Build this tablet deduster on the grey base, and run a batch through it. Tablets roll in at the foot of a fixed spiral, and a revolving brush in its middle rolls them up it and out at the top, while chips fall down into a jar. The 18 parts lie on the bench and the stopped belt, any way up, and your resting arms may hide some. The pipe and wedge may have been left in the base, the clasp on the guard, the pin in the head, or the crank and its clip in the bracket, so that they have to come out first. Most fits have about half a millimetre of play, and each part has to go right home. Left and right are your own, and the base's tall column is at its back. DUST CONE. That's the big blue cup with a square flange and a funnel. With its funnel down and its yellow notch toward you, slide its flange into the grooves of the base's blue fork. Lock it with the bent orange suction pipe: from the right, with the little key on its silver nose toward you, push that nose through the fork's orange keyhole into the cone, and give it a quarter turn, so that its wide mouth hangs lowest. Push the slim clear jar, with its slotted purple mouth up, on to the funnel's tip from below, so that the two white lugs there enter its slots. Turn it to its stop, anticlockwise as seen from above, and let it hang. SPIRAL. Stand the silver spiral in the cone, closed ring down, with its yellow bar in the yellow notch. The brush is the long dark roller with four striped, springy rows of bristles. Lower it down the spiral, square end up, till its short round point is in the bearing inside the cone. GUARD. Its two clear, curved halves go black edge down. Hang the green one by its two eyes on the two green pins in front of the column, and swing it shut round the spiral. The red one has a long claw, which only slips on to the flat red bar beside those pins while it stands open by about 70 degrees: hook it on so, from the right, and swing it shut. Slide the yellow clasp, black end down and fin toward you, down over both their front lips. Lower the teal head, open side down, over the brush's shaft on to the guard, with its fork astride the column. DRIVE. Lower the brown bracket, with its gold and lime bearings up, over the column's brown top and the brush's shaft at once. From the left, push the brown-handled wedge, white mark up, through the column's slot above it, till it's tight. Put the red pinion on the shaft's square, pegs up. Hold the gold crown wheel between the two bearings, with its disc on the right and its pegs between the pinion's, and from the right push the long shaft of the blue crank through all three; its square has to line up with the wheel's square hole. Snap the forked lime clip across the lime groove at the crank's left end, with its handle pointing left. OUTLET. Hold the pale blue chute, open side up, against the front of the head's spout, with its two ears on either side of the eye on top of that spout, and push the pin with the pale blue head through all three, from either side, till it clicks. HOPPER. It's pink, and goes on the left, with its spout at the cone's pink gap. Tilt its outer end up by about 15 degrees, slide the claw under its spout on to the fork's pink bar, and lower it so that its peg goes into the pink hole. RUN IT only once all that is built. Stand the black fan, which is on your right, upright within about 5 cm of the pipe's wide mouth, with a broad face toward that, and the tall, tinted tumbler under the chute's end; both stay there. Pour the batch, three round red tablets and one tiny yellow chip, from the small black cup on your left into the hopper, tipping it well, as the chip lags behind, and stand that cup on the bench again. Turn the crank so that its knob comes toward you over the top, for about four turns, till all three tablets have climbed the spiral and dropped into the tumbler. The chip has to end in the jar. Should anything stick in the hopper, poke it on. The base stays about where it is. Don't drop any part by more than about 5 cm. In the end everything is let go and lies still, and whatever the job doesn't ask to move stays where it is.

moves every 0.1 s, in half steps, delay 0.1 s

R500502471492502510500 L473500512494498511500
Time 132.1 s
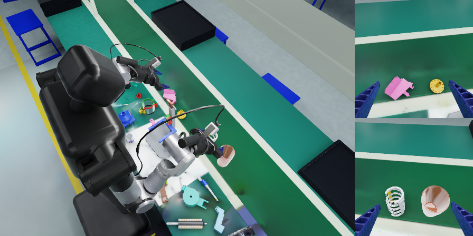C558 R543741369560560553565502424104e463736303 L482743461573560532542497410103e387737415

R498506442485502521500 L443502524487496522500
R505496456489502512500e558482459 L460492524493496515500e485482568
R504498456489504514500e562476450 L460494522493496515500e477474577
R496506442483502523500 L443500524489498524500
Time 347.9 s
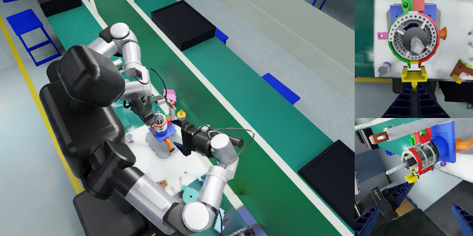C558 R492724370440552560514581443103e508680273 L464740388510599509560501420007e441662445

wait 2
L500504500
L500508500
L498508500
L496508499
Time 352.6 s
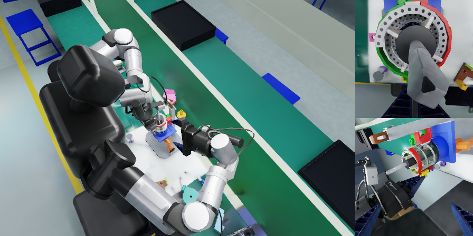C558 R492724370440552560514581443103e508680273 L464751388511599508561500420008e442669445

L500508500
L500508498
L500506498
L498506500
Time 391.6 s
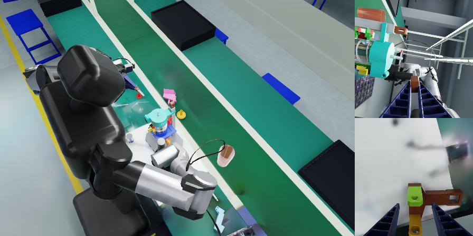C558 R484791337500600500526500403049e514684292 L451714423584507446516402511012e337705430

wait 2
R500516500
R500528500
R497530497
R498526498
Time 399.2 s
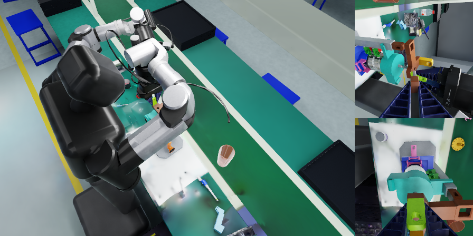C558 R471717403500600500580500560024e499646350 L477704435539541417518409463012e394681468

hold
hold
hold
hold
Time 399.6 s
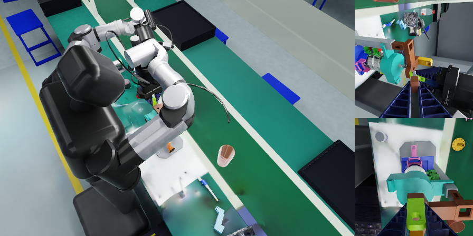C558 R471717402500600499580500560024e499646350 L477704434539541417518409463012e394681468

hold
R500504500
R500506500
R500508498
R500508498
R500506498
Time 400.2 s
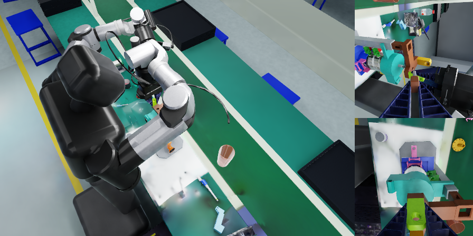C558 R471718402500600500580500560024e500647351 L477704434539541417518409463012e394681468

R500506500
R500508500
R500508500
R500508498
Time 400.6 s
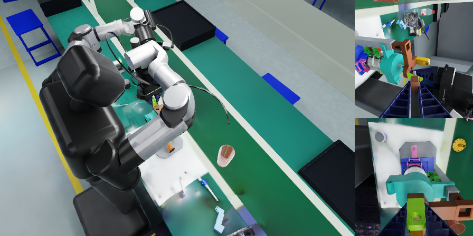C558 R471720403500600500580500560024e500647351 L477704434539541417518409463012e394681468

R500508498
R500508498
R500506500
R500508500
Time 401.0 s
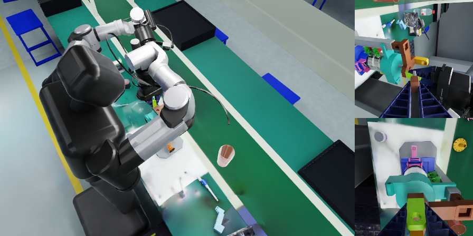C558 R471721402500600500580500560024e500648351 L477704434539541417518409463012e394681468

R500510500
R500510500
R500510500
R500510500
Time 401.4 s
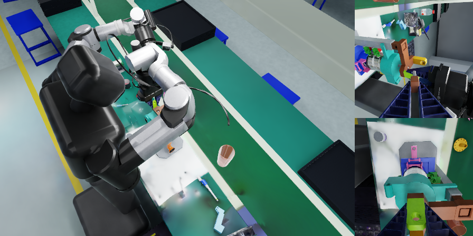C558 R471723403500600499580500560024e500649351 L477704434539541417518409463012e394681468

R500510498
R500508498
R500508500
R500508500
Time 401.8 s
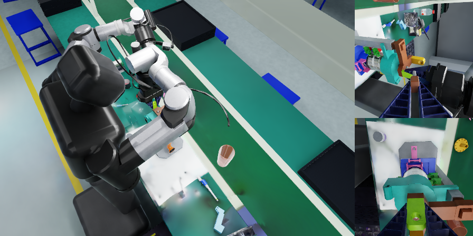C558 R471724402500600500580500560024e500650351 L477704434539541417518409463012e394681468

R500508500
R500506500
R500506500
R500508500
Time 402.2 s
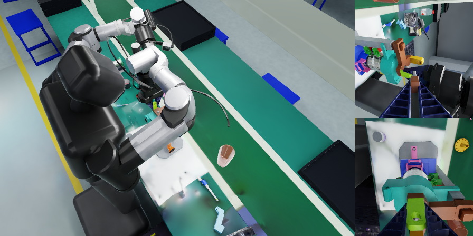C558 R471725403500600499580500560024e500650351 L477704434539541417518409463012e394681468

R500510498
R500510498
R500508500
R500508500
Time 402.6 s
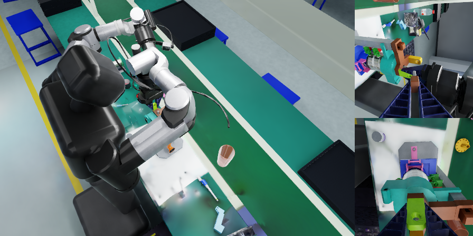C558 R471727402500600500580500560024e501651351 L477704434539541417518409463012e394681468

R500508500
R500506500
R500506500
R500506500
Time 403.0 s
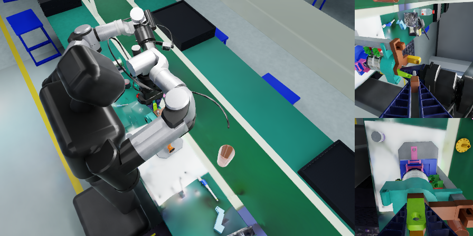C558 R471728403500600499580500560024e501651351 L477704434539541417518409463012e394681468

R500504500
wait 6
R500502500
R500500500
R500500500500500500514
R500500500500500500512
R500500500500500500509
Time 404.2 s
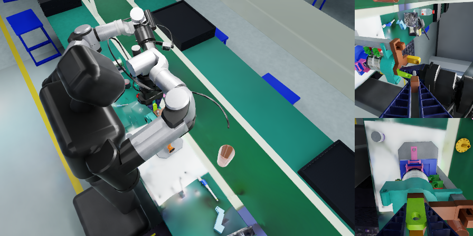C558 R471728403500600500580500560035e501651351 L477704434539541417518409463012e394681468

hold
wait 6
R500478500
R500458500
R502438502500500500540
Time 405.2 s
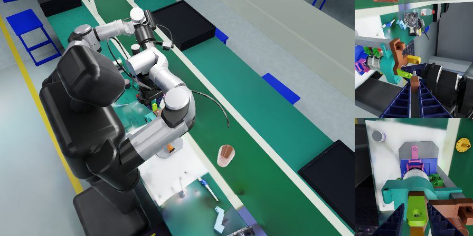C558 R470722402500600499580501561042e500649351 L477704434539541417518409463012e394681468

R502430500500500500540
R502448502502500498540
R507462504505504505535 L498502500493492513490
R512464501506508511523 L498504498485486523490
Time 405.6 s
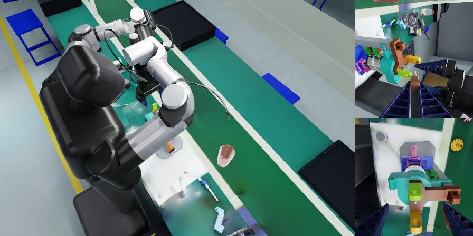C558 R471712403498600501580501560098e501646347 L477704435540540417524409468012e393681468

R524480501510514521509 L497510495482484527490
R529502498512518527500 L497510495482484527490
R531512497514520530500 L495510495484486527490
R529510498514518530500 L495510495484486527490
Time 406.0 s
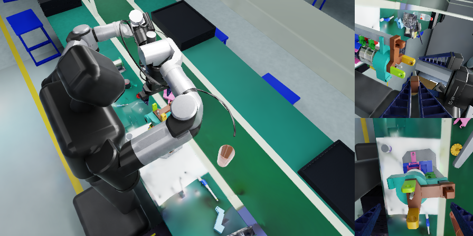C558 R476711403482598511586510551102e507648339 L477705434541537417543411481012e391681468

R529510496514518530500e537528434 L497508495482484527490
R529510496514518528500e533528434 L497510497482484527490
R531512497514518528500 L495510495482484527490
R529510498514518530500 L495508495482484527490
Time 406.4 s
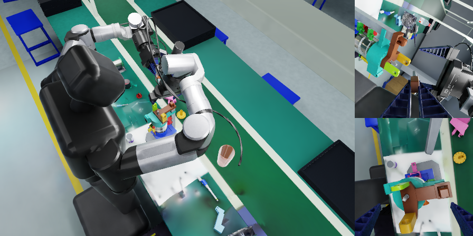C558 R483713403463589526588525541102e515656325 L476706433545534418562422501012e387681468

R533510499514520530500 L495510495484484527490
R533510499514520530500 L497510495484484527490
R533510499514520530500 L495508495482484527490
R533510499514520528500 L495510495482484527490
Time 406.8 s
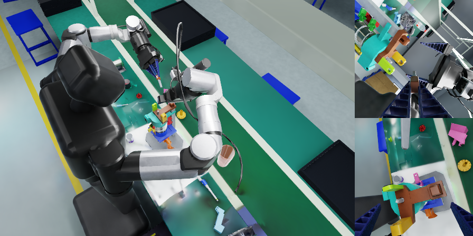C558 R488715403451578539586537534102e518663315 L476707433548533419574434517012e384680468

R535510499514520528500 L495510495482486527490
R533508499514520530500 L497510493482486527490
R535510499514520530500 L497510495482484527490
R535510497514520530500 L495508495482484527490
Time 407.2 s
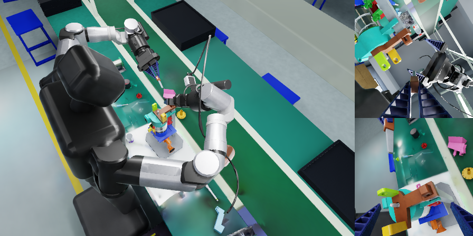C558 R496716404442559556580553527102e518672306 L476709432552532421582456536012e380678468

R523508497508512518500 L495508495483484529490
R511504498503504505500 L495510493484486527490
L495510493482486527490e482504496
L495510495482484527490e480506496
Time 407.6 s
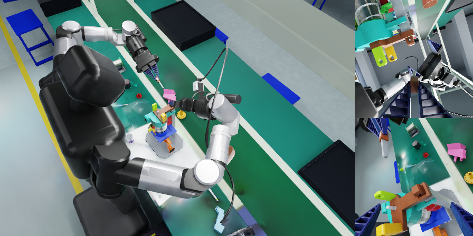C558 R498717403441555559579556525102e518675303 L475711431554533422584476548012e377676468

L497518495483486523490
L497530495485486523490
L499548496488490518490
L497554495494494511490
